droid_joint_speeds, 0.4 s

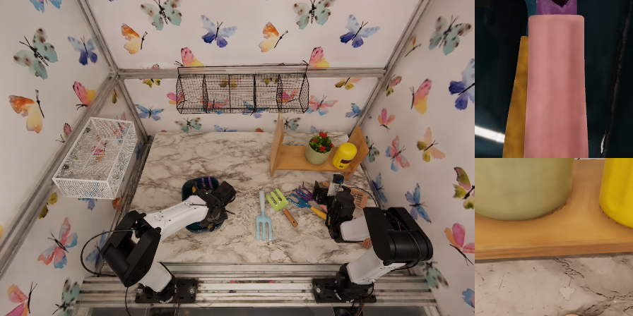R joints 1 93 15 62 8 0, 371 -322 96, 95 -13 -28, -13 -99 3, 93. L joints -39 88 53 -45 -13 -57, 244 154 64, 27 8 -96, 31 -95 1, 24. Camera -108 55 894, 62 0 -79, 0 -100 -1

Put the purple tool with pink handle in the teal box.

[0.00, 0.00, 0.00, 0.00, 0.00, 0.00, 0.00, 0.00, 0.00, 0.00, -0.01, 0.00, 0.00, 1.00]
